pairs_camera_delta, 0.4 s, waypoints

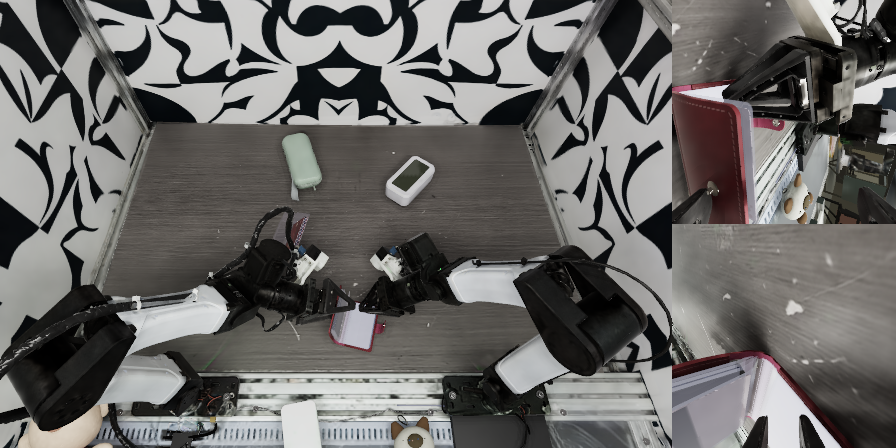R 69 185 840, -73 42 53, 67 31 67, 18. L 4 171 759, 89 29 36, 45 -37 -81, 87. Camera 839, 1 -51 -86

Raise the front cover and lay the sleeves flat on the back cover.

R: position x=+8 y=+11 z=+6 rotation rx=-2.1 ry=+2.8 rz=-1.2 grip=-1 | L: position x=+2 y=+11 z=+6 rotation rx=-3.6 ry=-4.1 rz=+1.7 grip=+1
